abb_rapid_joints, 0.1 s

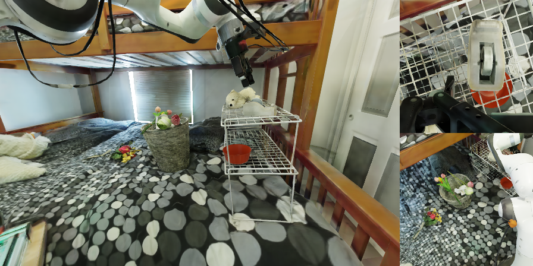R joints 3 37 1 -51 -21 100 -105, 783 -34 465, 22 -34 -92, -93 -37 -8, 88. Camera 241 -387 476, 61 73 -30, 76 -64 -1
MoveAbsJ [3.3,37.0,1.2,-51.2,-21.0,100.0,-105.3], vmax, fine, tool0;
g_MoveTo 88.0;

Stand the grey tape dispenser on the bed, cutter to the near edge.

MoveAbsJ [2.6,36.7,1.4,-53.4,-20.7,101.7,-105.6], vmax, fine, tool0;
